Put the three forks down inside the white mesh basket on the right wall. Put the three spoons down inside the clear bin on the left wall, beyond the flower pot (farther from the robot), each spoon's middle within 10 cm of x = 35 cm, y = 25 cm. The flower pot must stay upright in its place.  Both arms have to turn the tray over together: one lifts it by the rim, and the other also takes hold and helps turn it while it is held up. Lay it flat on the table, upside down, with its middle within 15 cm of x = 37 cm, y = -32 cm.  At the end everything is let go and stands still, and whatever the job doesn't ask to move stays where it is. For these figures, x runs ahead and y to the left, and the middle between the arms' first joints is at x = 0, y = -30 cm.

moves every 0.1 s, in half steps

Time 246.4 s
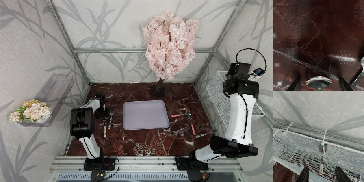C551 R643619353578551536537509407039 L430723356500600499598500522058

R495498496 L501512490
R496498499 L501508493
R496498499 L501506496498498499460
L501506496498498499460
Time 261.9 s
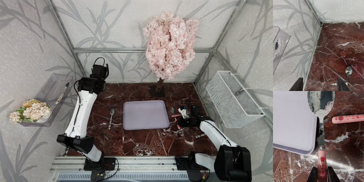C551 R574706341460586533592536518014 L432634369454566559589537528052

R424440527513486527490 L560540488499502473500
R424438527512486529490 L560536488499500473500
R418438525514486530490 L564538487499500470500
R404432523513482535490 L577538487499502467500
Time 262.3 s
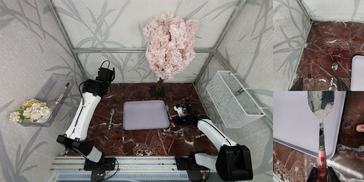C551 R564701342448580531586546524014 L442638367464570561593524528052

R422438523512484529490 L559534490497500473500
R422434523514484530490 L557532489497498473500
R418430522514484530490 L563534485498498472500
R402424519514480536490 L575538480495500469500
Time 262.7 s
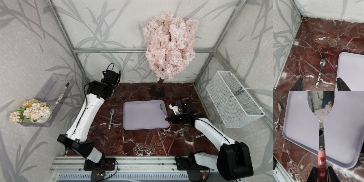C551 R553697343438573528578555530014 L452642365473574562595512527052

R422430520514484530490 L557530486495500475500
R423426519514484530490 L556524487498498475500
R418422516512482532490 L557526486497498473500
R403416514514478536490 L572528483496500470500
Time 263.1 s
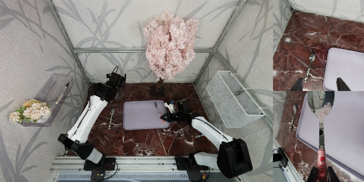C551 R542692344428565524569563535014 L461644363482577562596500527052

R422426514514480530490 L554522489497500476500
R423424513512482532490 L553520487497498476500
R419418512512480532490 L554520486497498476500
R404410510514476536490 L565520482497500473500
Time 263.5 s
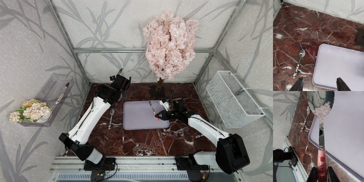C551 R532687345420557519559570540014 L470646360491578562596489527052

R423418510514480530490 L550518488497500479500
R424416509514480533490 L546516489497498479500
R420414507513480535490 L547516488497498479500
R405408506513476537490 L556516484495500478500
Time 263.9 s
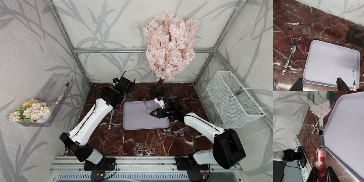C551 R521681346413547513547576544014 L478647358499579562594480528052

R425416504512480532490 L544514488494500482500
R425412504514480533490 L542514488494500482500
R424410503514478533490 L542514488494500482500
R408404500514474536490 L550516485494502482500
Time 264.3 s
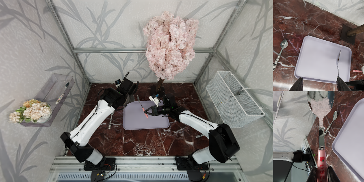C551 R510675346407537506535581547014 L484648356505579561592472528052

R428416498514478530490 L539514489495502485500
R454428498513484525490 L540518490495500485500
R477442499513490519490 L543522492495500485500
R484450500514492515490 L545532499495502485500
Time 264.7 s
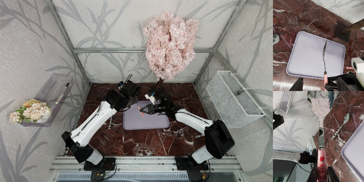C551 R505671346405530501527583549014 L490649354511579561589465529052

R486456498514494512490 L542540510495502488500
R487458500512494510490 L530546520495500490500
R487460500512494510490 L525544526497502495500
R489464498511494509490 L521544528
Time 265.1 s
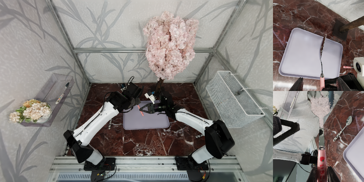C551 R504668347404527501524582552014 L494653355515578560587461529052

R493476496508496507490 L516536524
R495488496 L515538523
R498496499 L512538523
L509542523495502503500
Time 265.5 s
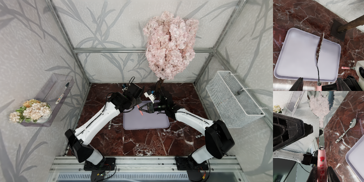C551 R503666346403525500521582554014 L495655357517577561587459528052

L506544524493502505500
L505544522493502505500
L505542522493502505500
L504538520493502505500
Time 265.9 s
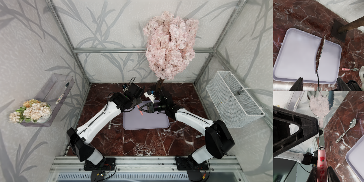C551 R503666346403525500521582554014 L496657359516578561586459529052

L503534515493504505500
L502532513493504505500
L499530510493504505500
L501530508493504505500
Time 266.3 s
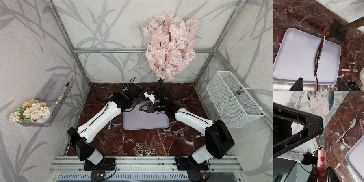C551 R503666346403525500521582554014 L496658360517578561586458529052

L501530508495502506460
L502526507495502506460
L502516504496502505467
L500506503499502502487
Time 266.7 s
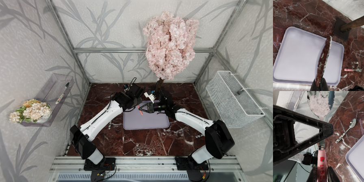C551 R503666346403525500521582554014 L497662361516579559587460529003

hold
L495500496
L495500496
R501500496 L495500496
L495502496
L495500496
L495500496
L495500496
L495500496
L495500496
L495502496
L495500496
L497500497
hold
L497500497
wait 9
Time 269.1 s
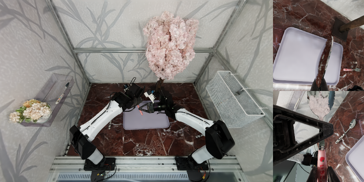C551 R502665346403525501521581554014 L497661361517579559587460528003

R503504500500498500526
R501504498500498500526
R502502501500500500520
R499506510 L509488511503492487498
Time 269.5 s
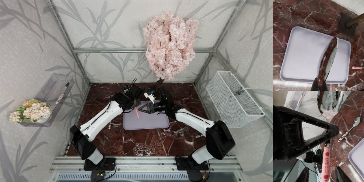C551 R503664344403524497518582554038 L494664359512582556591469526002

R500510516503506497500 L517482514506490481498
R498510514503506497500 L517482514506490481498
R529512515505506491500 L515482513506492484498
R559514511508504488500 L512486510503494487498
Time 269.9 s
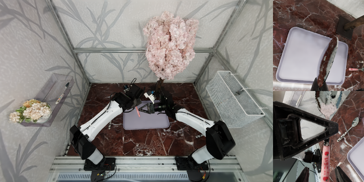C551 R504665345403525498520581555038 L495663360514580558589465528002

R559512508506502490500 L509488508502496491498
R549518498510496485500 L491466498503500500498
R536532489513490479500 L475444489503502505498
R529536485511488478500 L466444484502504510498
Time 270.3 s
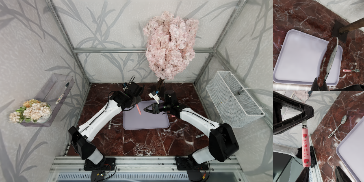C551 R512669346406534500527576559038 L495656361516578561587460529002

R526534491517486475500 L442456487500504524498
R527538497521486473500 L421468490501506535498
R523538501519488472500 L419478496501506538498
R524548502516488469500 L411482503502508544498
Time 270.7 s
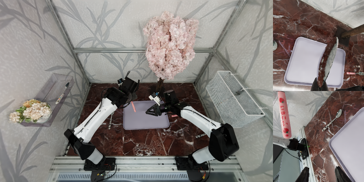C551 R516673344410544498531567568038 L486650362509577563590467528002

R529554506516488466500 L410482507502510547498
R532552506516488466500 L406480511504510548498
R536552507516486466500 L404476510502510549498
R539550507514484465500 L404474510501512551498
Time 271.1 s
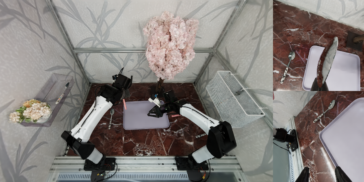C551 R520680345418557497535555576038 L473646366497576565595482525002

R540548508513484466500 L406470509502512549498
R544548507512484465500 L407470507501512551498
R547546506512482465500 L408470506500510552498
R547544506512482465500 L410464507498510551498
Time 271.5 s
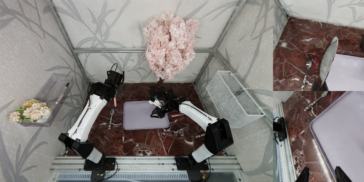C551 R526686346428570496537543583038 L459641369484572568597500523002

R550544509512482465500 L410462504498508551498
R553544506509480465500 L410462504495508551498
R553542509509480465500 L412466504494508550498
R553540509509480465500 L412462501493508552498
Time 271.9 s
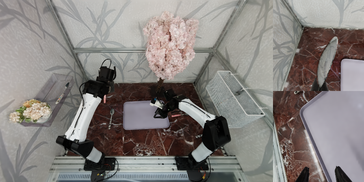C551 R533691348440580495534531589038 L446634371471566569596519522002

R554538507506480466500 L414462502491506550498
R554538507506480466500 L418460503491506550498
R556536509505480467500 L418460503490506549498
R556534509505480467500 L418462506488504551498
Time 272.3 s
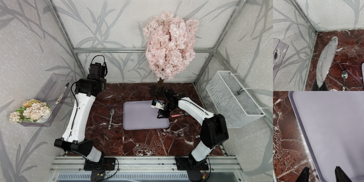C551 R540696350453588496529520594038 L432626371459560569590537521002

R553532509503480469500 L421462509488504548498
R552528510503480469500 L423458513488504548498
R552528507502482470500 L425458517487504549498
R552526507501482472500 L428458517488502548498
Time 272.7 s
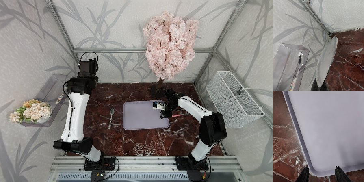C551 R546699352466594497522512597038 L420619371448552568581555520002

R552524507499484470500 L426458516486500546498
R550522509499482470500 L424456514486500546498
R546520508499484473500 L427456514488498542498
R549520508499484473500 L424464506487494536498
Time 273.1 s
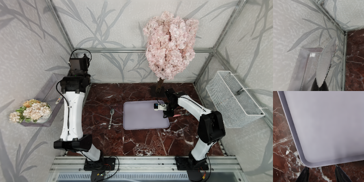C551 R552702354477597498514505599038 L407611371437543565569570520002

R549520508498484472500 L421468500488490532498
R543518508497486473500 L428478498488490526498
R543516508497486473500 L428488491490486521498
R544516507497486473500 L427496487491484513498
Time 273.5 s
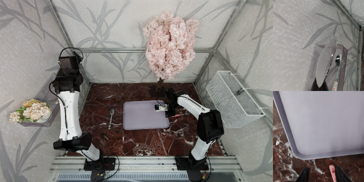C551 R558704356488599500507501600038 L395607368429538559559577523002

R543514505497488476500 L431502485492482509498
R544514507495488475500 L429520484492482501498
R546512508495486475500 L432536487492482493498
R537512506494490479500 L447538494494486492498
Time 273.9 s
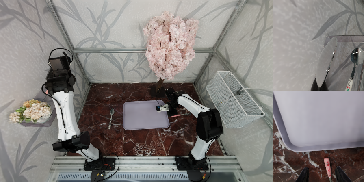C551 R563705359498600502500498600038 L383607363422537549556578529002

R539510504494490479500 L458562503494490482498
R539510504494488476500 L465586513494492474498
R534510503494490479500 L471584515491494474498
R534510503493490481500 L479584516491496474498
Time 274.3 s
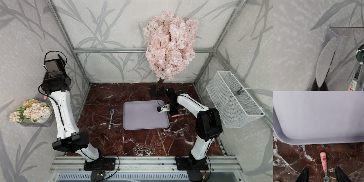C551 R567706360506600504494497600038 L377614362422544544560573533002

R536508502493492481500 L487580518492500475498
R533508502493492481500 L490578515492500475498
R530508502493494481500 L491572513491500477498
R528508501493494484500 L494562513494500479498
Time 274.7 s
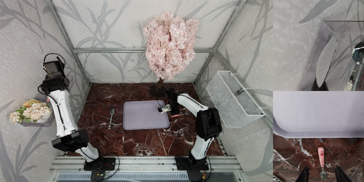C551 R570706362512599505490496599038 L375621362426552543566566534002

R526508501492496485500 L494560513492500482498
R524506500492496488500 L495558512490500484498
R520506499492496488500 L495552512490502487498
R523506498492496488500 L498546511491502489498
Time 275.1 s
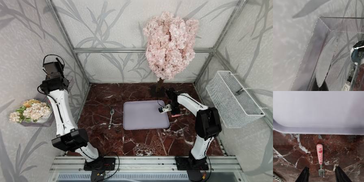C551 R572706362515599506487496599038 L374624362428555542569563535002

R524506500492496485500 L499542510491502489498
R526508501493496484500 L499536510491502492498
R521508500493496486500 L501534508492502493498
R517508496492498491500 L498532509491502495498
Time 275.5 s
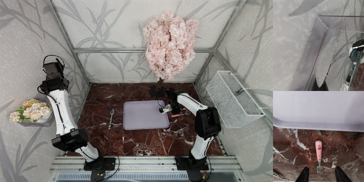C551 R574706363520598507484497599038 L374626362429557542570562535002

R514508496491500492500 L498530509491502495526
R512508495492502493500 L499522507493502496527
R510508495492502493500 L499518504494502498518
R510506495491502495500 L502512501
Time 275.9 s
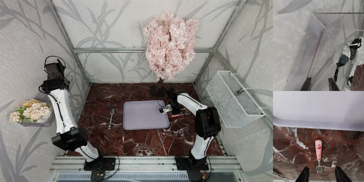C551 R574707364521598506483498599038 L374629363430559541572562533027

R508506494493502496500 L500506500
R507502492494502498500
R505500491
R502500494
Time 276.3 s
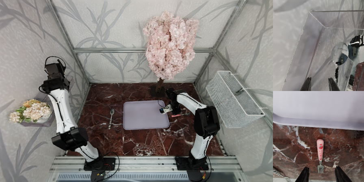C551 R575707363522597503484500599038 L374629363431559541572562532027

hold
hold
hold
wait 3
R500526500 L514472502505498504500
